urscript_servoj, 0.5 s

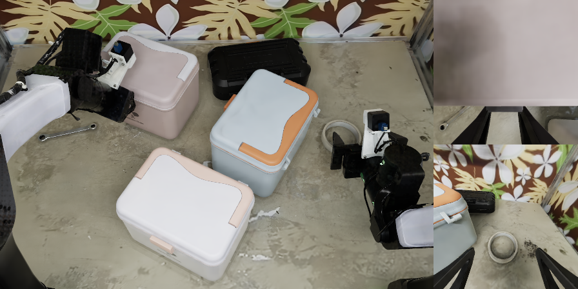R joints 0 84 11 57 2 -5, 354 -295 104, 96 0 -29, 3 -99 10, 96. L joints -10 102 74 -28 9 13, 439 200 120, 49 -24 -84, -45 -89 0, 42. Camera -98 16 789, 54 -2 -84, -3 -100 0
servoj([0.0012, 1.4662, 0.1944, 0.9950, 0.0362, -0.0901]) # right
rq_move(0) # right
servoj([-0.1764, 1.7876, 1.2940, -0.4949, 0.1536, 0.2226]) # left
rq_move(143) # left

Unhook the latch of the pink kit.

servoj([-0.2867, 1.7540, 1.2686, -0.4874, -0.0515, -0.1028]) # left
rq_move(171) # left
